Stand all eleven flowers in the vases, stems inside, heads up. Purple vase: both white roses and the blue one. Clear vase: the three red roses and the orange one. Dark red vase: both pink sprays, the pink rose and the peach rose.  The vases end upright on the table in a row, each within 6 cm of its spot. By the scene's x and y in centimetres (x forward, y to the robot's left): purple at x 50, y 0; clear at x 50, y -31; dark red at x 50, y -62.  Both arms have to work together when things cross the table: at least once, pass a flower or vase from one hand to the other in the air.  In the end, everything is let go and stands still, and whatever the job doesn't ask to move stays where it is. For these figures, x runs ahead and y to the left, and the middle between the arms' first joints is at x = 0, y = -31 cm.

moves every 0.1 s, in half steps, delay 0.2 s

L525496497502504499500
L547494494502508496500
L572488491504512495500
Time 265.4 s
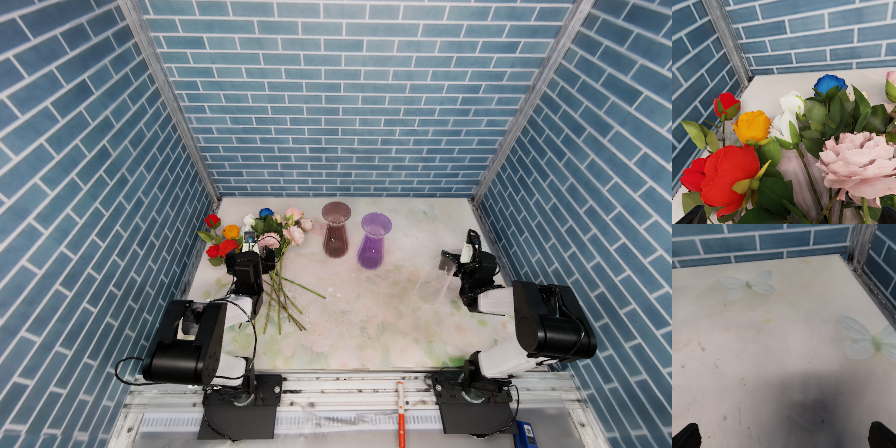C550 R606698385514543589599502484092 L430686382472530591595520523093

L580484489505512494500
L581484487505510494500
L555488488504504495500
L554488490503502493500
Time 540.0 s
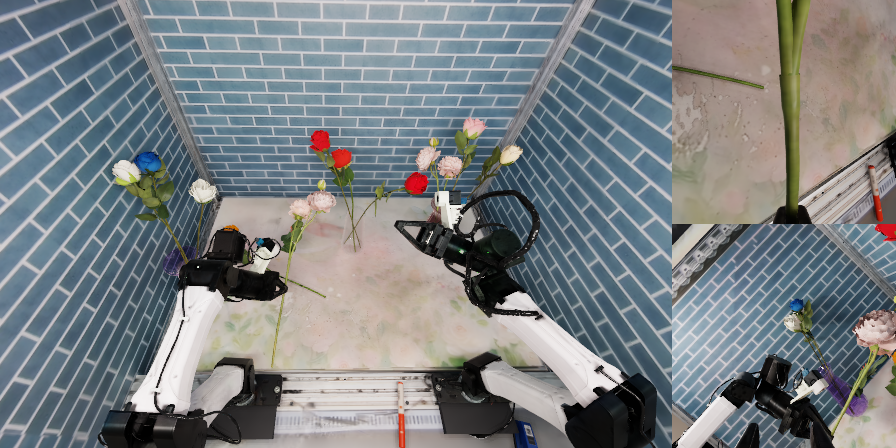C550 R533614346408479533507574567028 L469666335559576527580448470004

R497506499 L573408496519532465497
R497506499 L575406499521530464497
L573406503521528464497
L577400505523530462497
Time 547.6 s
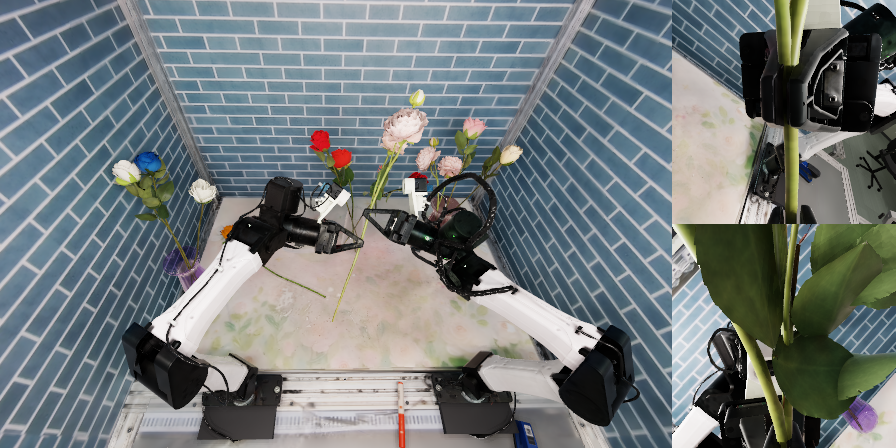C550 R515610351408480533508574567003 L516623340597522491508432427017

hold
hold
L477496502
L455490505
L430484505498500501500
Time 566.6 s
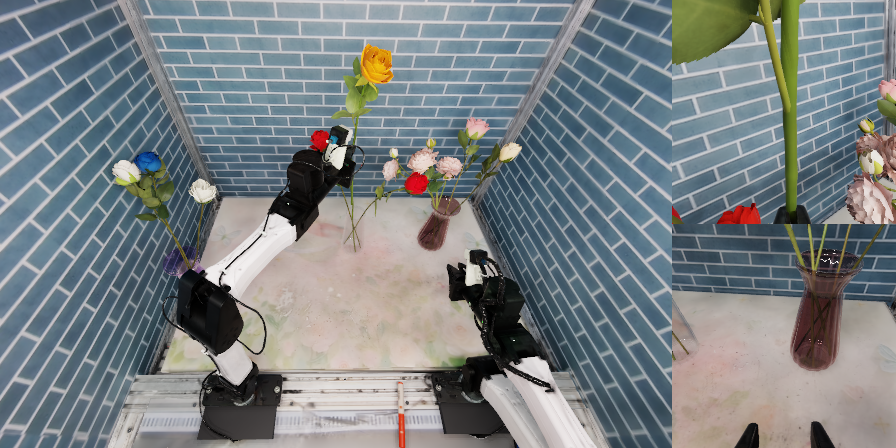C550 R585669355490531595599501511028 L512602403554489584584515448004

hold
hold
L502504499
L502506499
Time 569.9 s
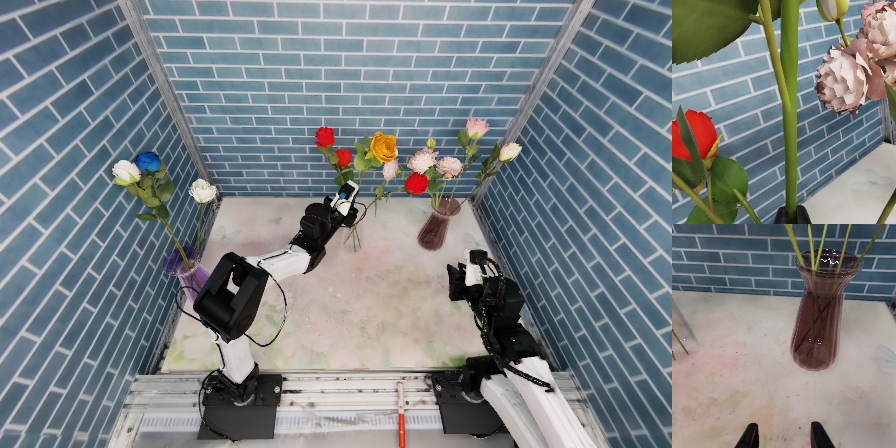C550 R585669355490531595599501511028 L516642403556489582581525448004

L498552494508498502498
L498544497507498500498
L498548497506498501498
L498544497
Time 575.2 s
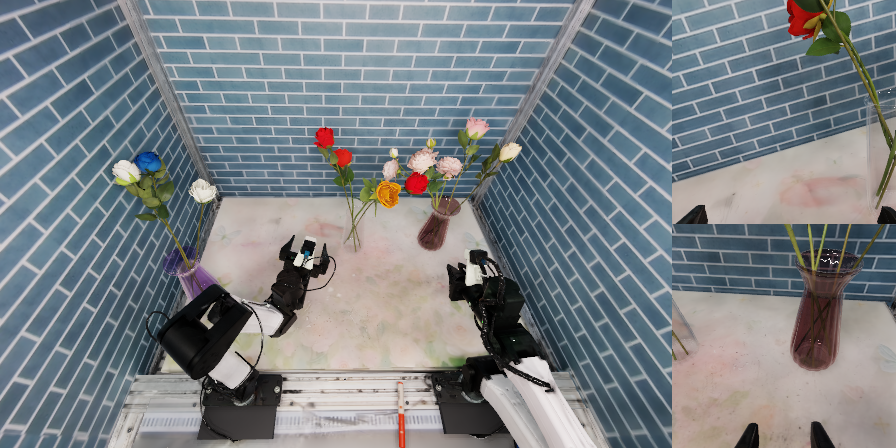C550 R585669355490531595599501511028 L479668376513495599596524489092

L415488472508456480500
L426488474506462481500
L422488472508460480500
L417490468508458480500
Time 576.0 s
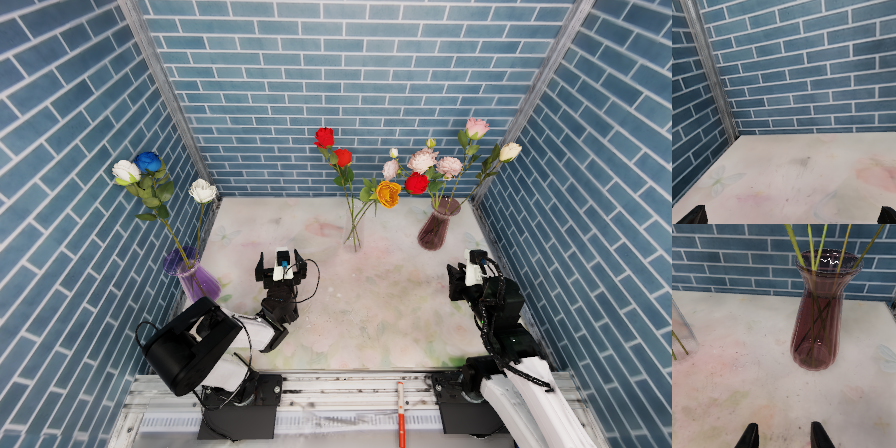C550 R585669355490531595599501511028 L457670367474496597595516526092

L422508469503460486500
L414510467501456484500
L423510470501462487500
L418512467501460487500
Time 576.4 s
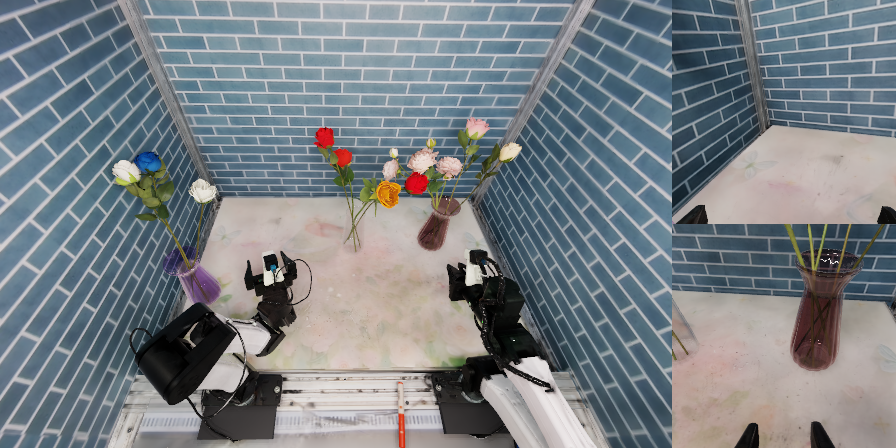C550 R585669355490531595599501511028 L447671362457497590590510543092

L416518466499458488500
L426518471498462490500
L426518466498460490500
L424520465498460490500
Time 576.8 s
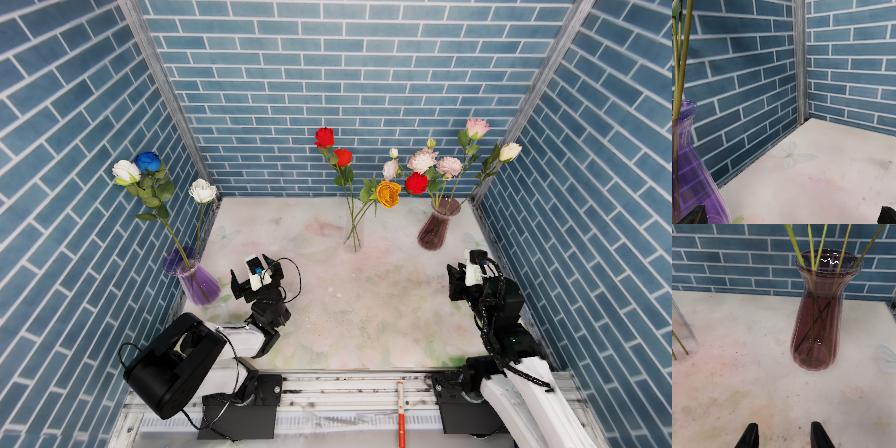C550 R585669355490531595599501511028 L435672358440499580580505560092

L430518469496464491500
L436518471496466491500
L444516476497470492500
L449512479497472492500
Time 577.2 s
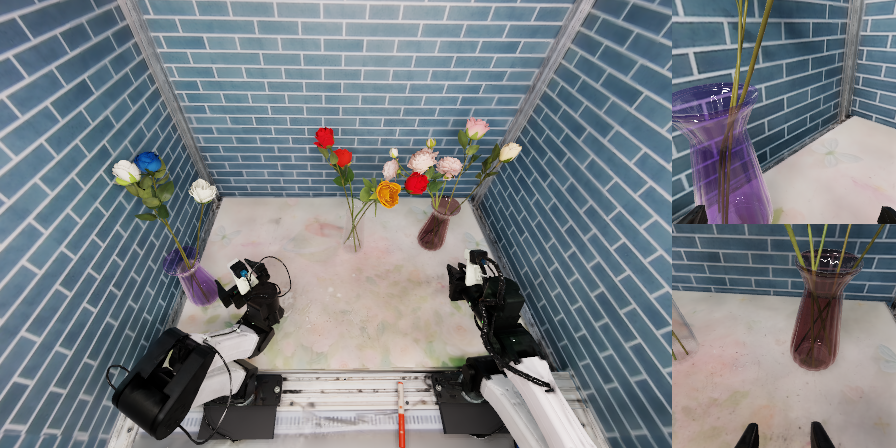C550 R585669355490531595599501511028 L424674352426503567567503574092

L458506485500476493500
L468500488503480493500
L472500491504484495500
L474498491504486495500
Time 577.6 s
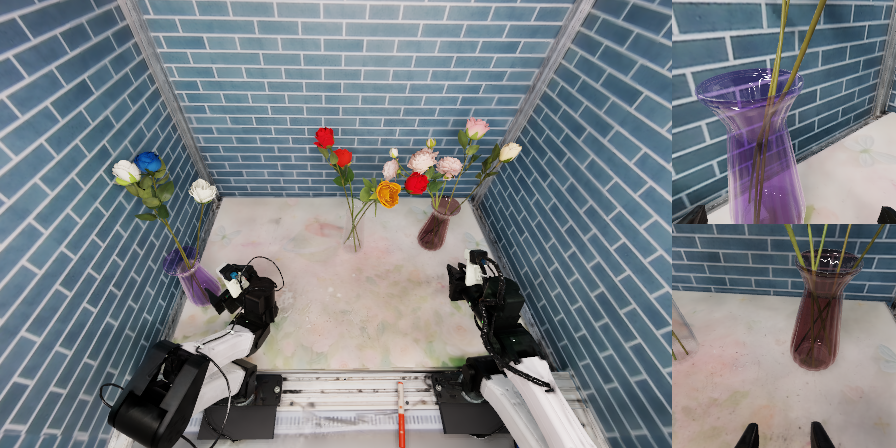C550 R585669355490531595599501511028 L416677349418507557557503582092

L475494493504486495500
L478494493504486495500
L479492495505486497500
L482492495505488497500
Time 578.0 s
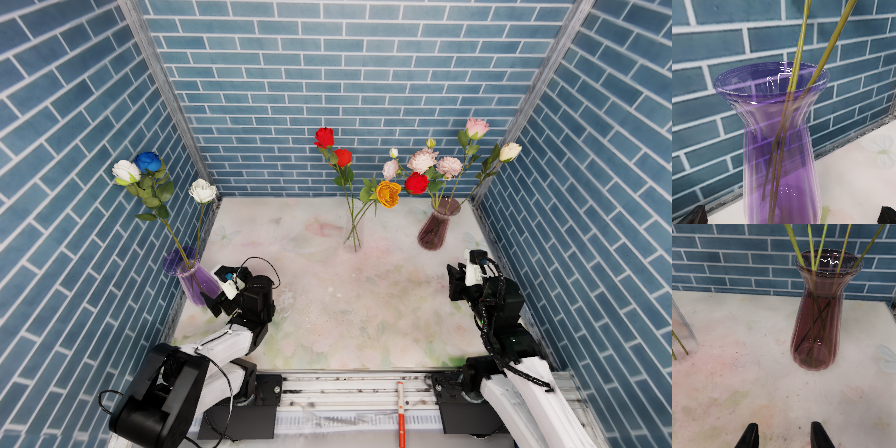C550 R585669355490531595599501511028 L413678347415508552552504585092

L486490497505490497500
L490490500505492497500
L491488501506494498500
L493488500506494498500
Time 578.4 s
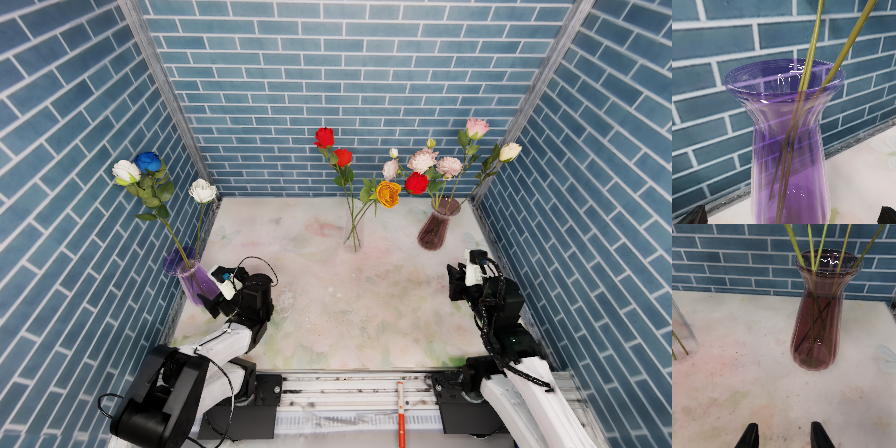C550 R585669355490531595599501511028 L411679346413509549549504587092

L494486502506494498500
L494488502506494498500
L496488501506496498500
L497494499
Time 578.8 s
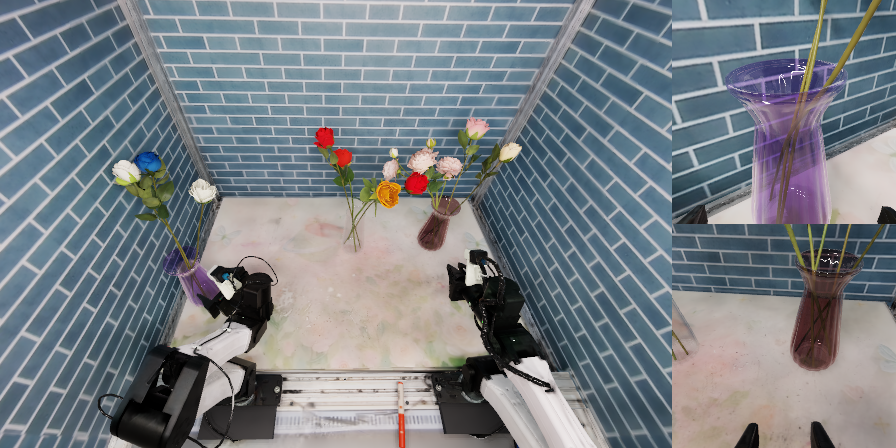C550 R585669355490531595599501511028 L411678346413509548548502588092

hold
hold
hold
L491496511502502499500
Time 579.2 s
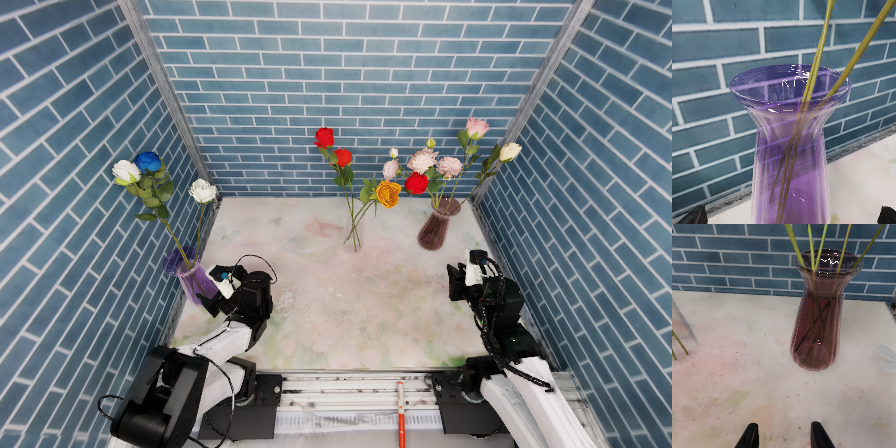C550 R585669355490531595599501511028 L410677346412509547547501588092

L480492521503504501500
L470494531503506501500
L469498539503512501500
L465500541503514501500
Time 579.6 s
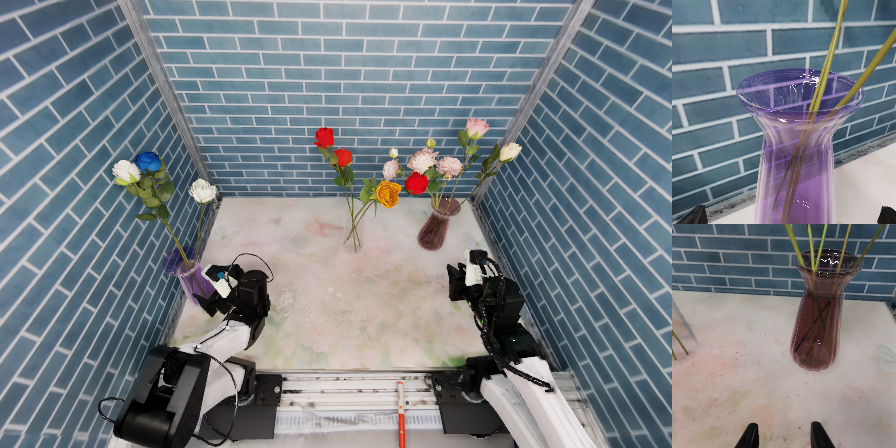C550 R585669355490531595599501511028 L407677346411509544545500590092

L462498543504514502500
L460498545504514502500
L463496545504514502500
L479488539507514503500
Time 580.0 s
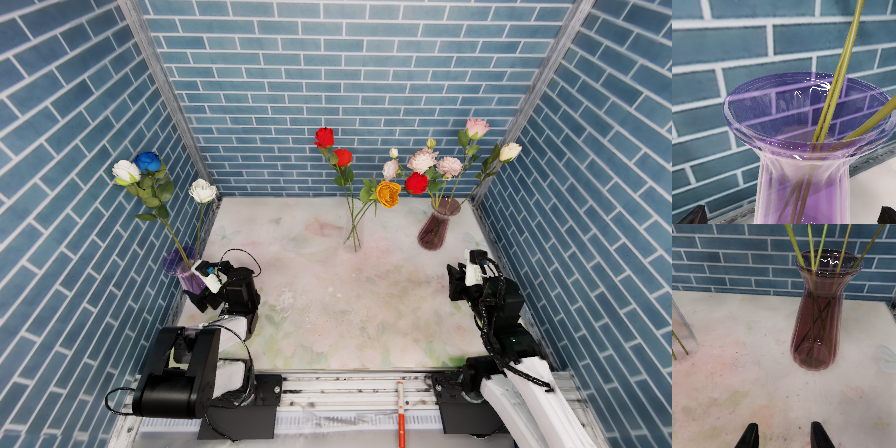C550 R585669355490531595599501511028 L399679350410510543543501590092

L485488537507514503500
L488492532504514502500
L483494529502510503500
L490496524501510502500
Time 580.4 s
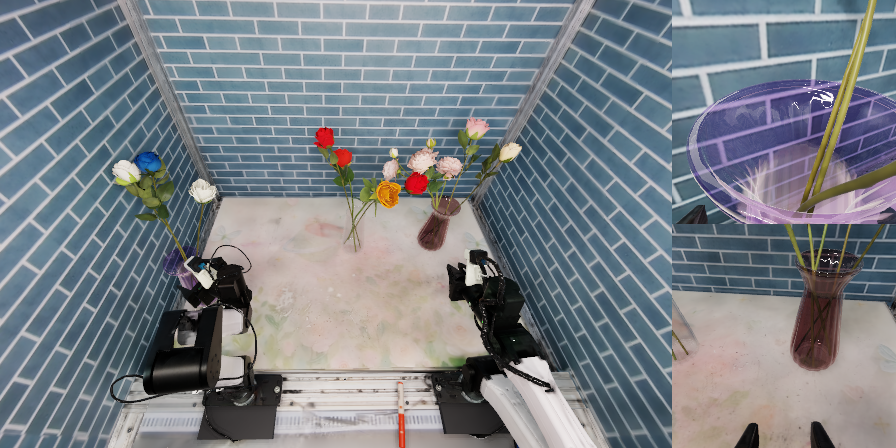C550 R585669355490531595599501511028 L393679353411510544544501590092

L492496523501510502500
L492496520501508502500
L491500518501506502500
L490502517499506503500
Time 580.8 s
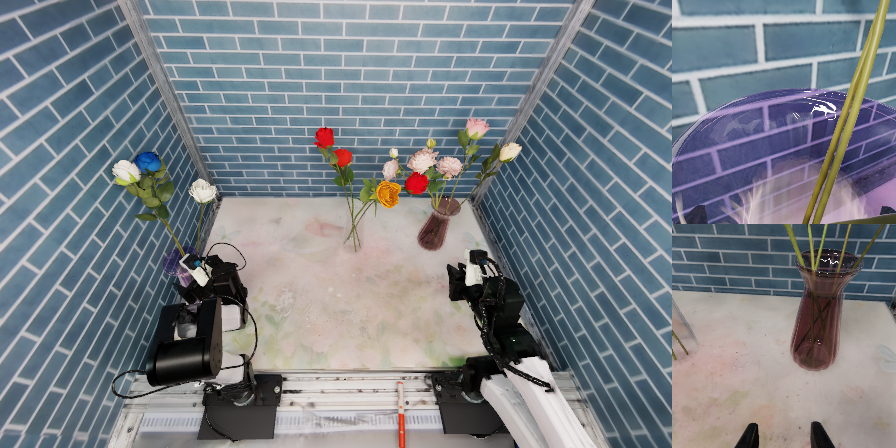C550 R585669355490531595599501511028 L390679355411510544544500590092

L493500515501506502500
L497496514502506503500
L502494513502508503500
L504494512502508503500
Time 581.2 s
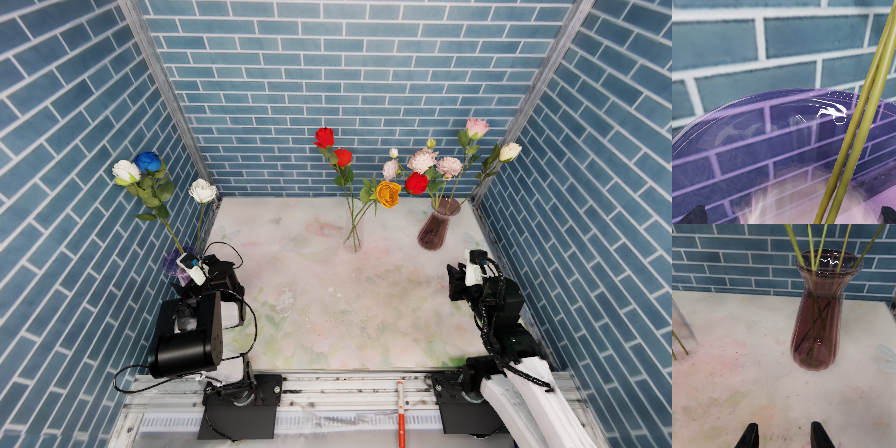C550 R585669355490531595599501511028 L388680356410510543544501590092

L505494511501508502500
L505496511501508502500
L505496511501506502500
L506496508
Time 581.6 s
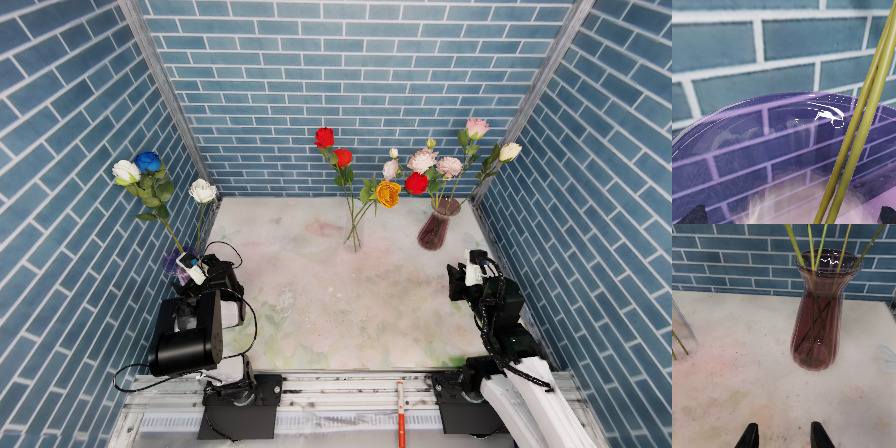C550 R585669355490531595599501511028 L387680357411510544544501590092

L503496505
L502498503
hold
hold
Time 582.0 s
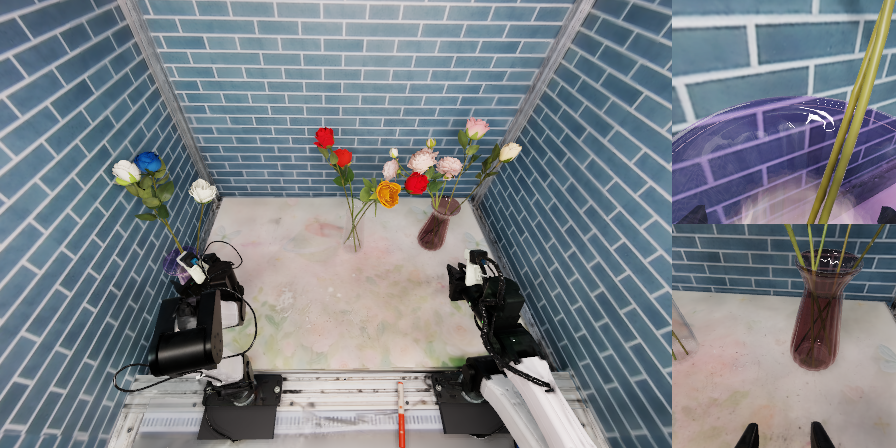C550 R585669355490531595599501511028 L388679357412509546546500589092

hold
hold
L500502500500500500460
L500502500500500500460
L500502500500500500460
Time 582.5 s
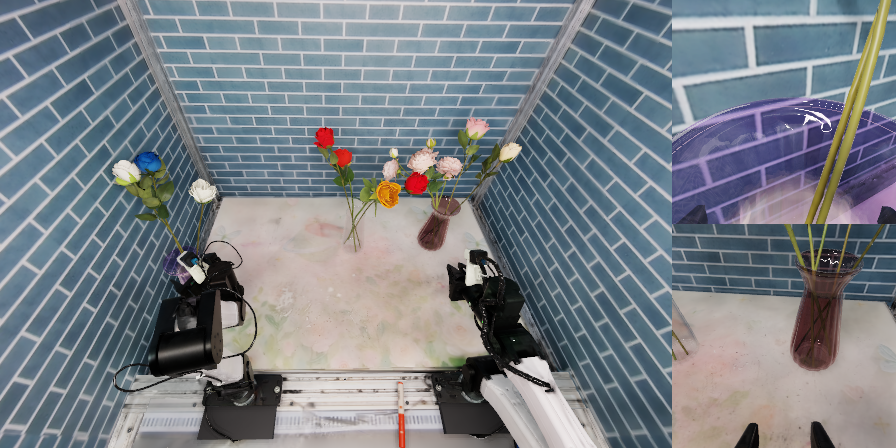C550 R585669355490531595599501511028 L388679358412509546546500589083

L502502499500500500460
L501502497500500500460
L499502498500500500460
L499480498
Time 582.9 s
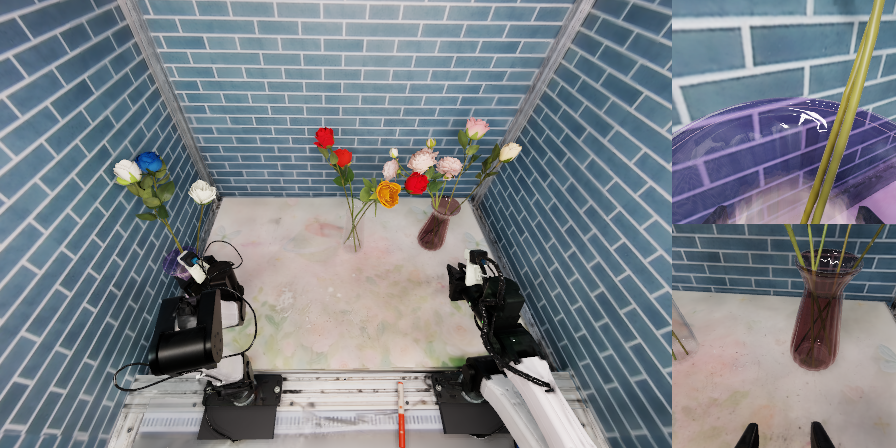C550 R585669355490531595599501511028 L388679358412509547547501588069

L502458499
L516432516500510500490
L527406532503518501490
L538408551511524502490
L548410566519530504490
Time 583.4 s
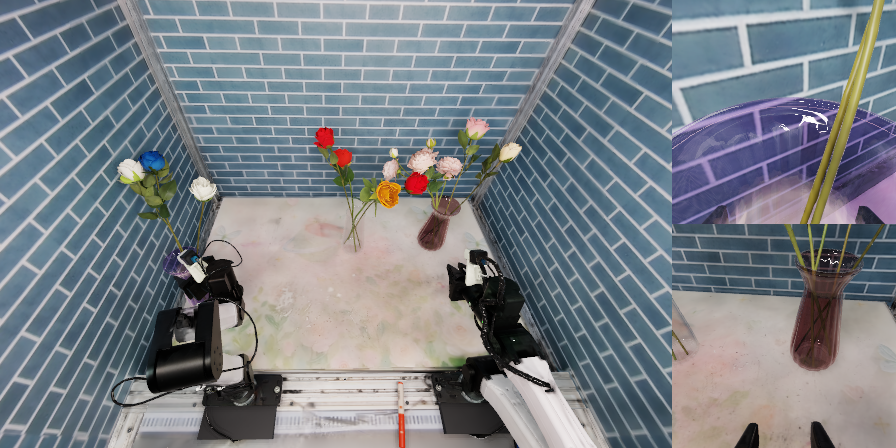C550 R585669355490531595599501511028 L389679357413514548549506587069

L551424570524532503490
L548428566524532503490
L545424569527530503490
L546416573532532504490
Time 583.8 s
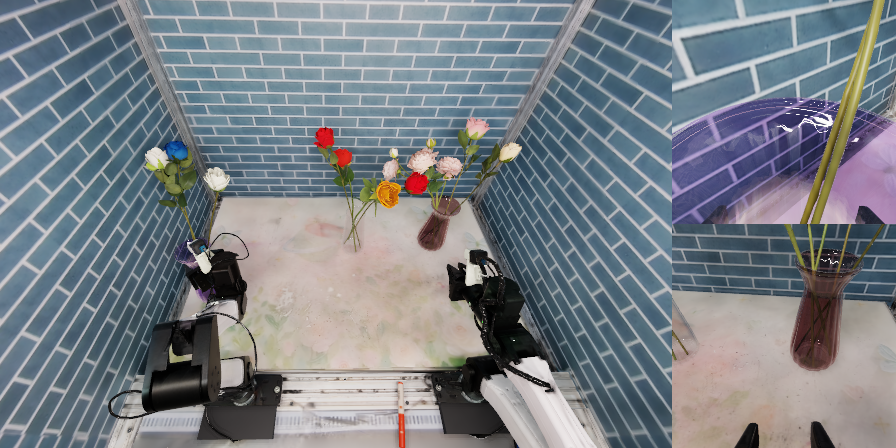C550 R585669355490531595599501511028 L396677365422519560562509578069

L548408576534532503490
L551404577537532504490
L554404577537534504490
L554404577537534501490
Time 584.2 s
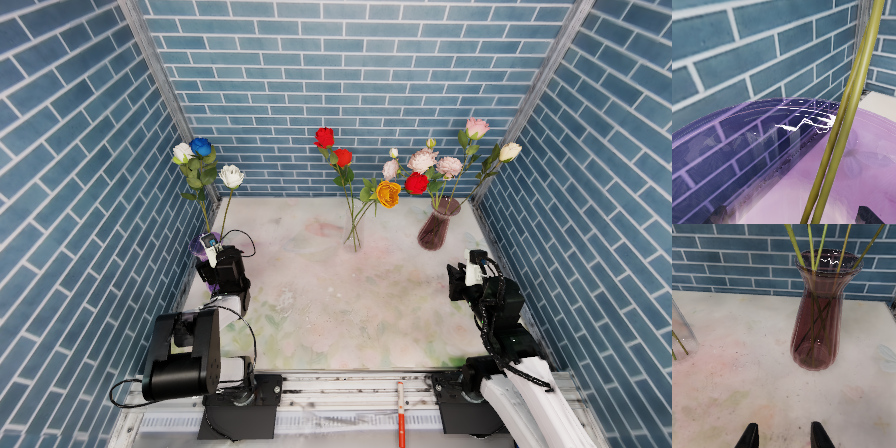C550 R585669355490531595599501511028 L403679373433523570573510567069

L554404577537534501490
L555404576537536501490
L558402577537536501490
L560402575537536501490
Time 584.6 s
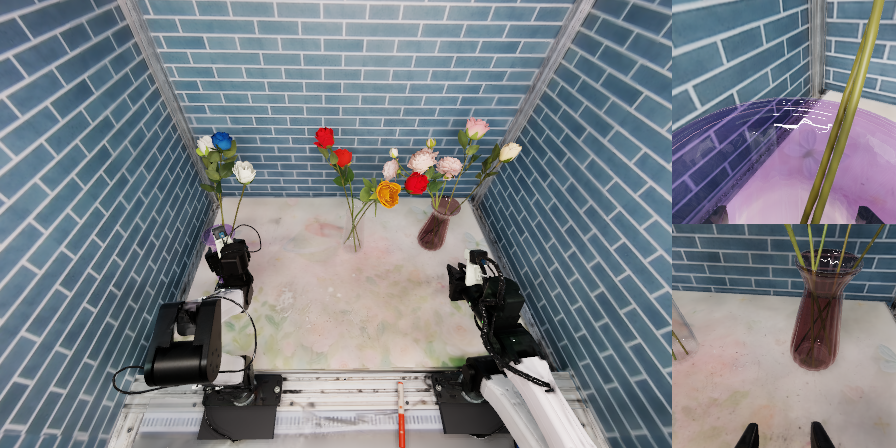C550 R585669355490531595599501511028 L410679381445524580583509555069

L562402576537538501490
L562402576536538499490
L562400576536538499490
L564400575536538499490
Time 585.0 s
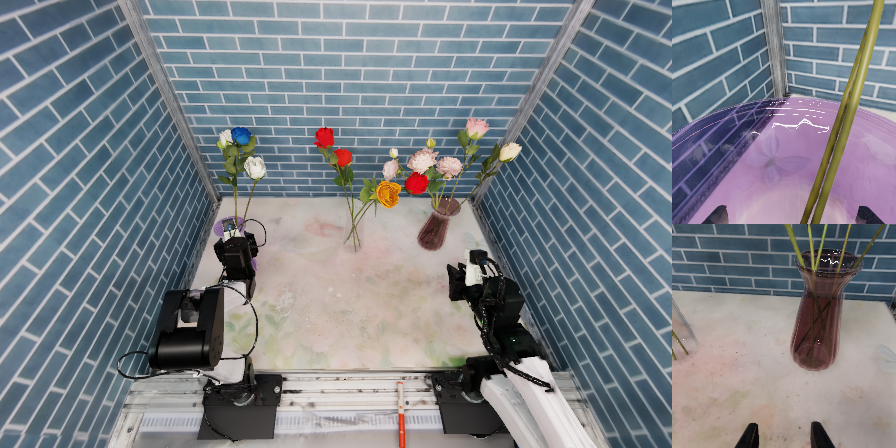C550 R585669355490531595599501511028 L417679390458524588591507541069

L566400574536538499490
L566400574536538499490
L567402573536540499490
L567406573535540498490
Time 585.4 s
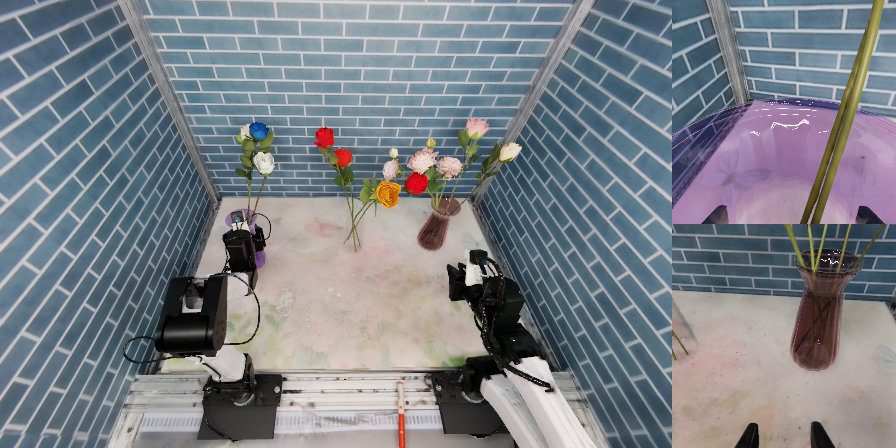C550 R585669355490531595599501511028 L425679399474525593596504526069

L559426561535534498490
L551442550533528499490
L541450538533522499490
L532462524529516499490
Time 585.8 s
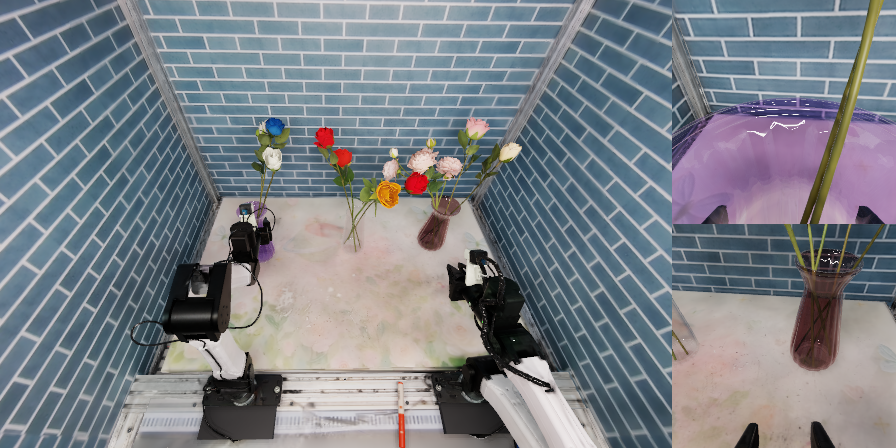C550 R585669355490531595599501511028 L432679408490522597599502510069

L524472517523512498490
L520478511519510499490
L517484507514508500490
L515490504512506499490
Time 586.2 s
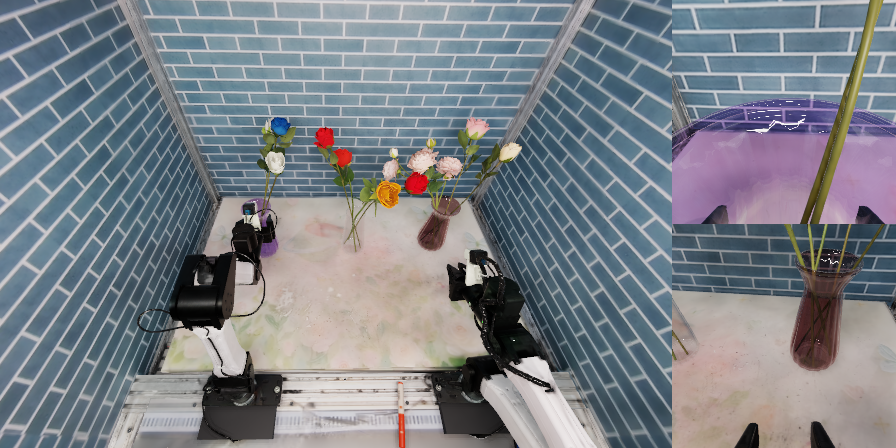C550 R585669355490531595599501511028 L434679411494515599600501506069

L514490503510506500490
L513496501507506500490
L512502499507504500490
L512508499504504499490
